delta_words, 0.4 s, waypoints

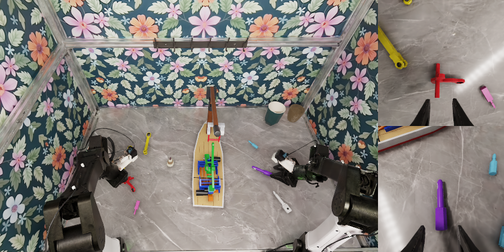R 367 854 437, -62 69 37, 51 0 86, 41. L -266 815 395, 19 95 24, 75 2 -66, 30. Camera 900, 0 78 63, 100 0 0

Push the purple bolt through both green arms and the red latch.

R open 1 L left 17 down 4 near 7 tipnear 5 ccw 2 tipleft 1 open 1
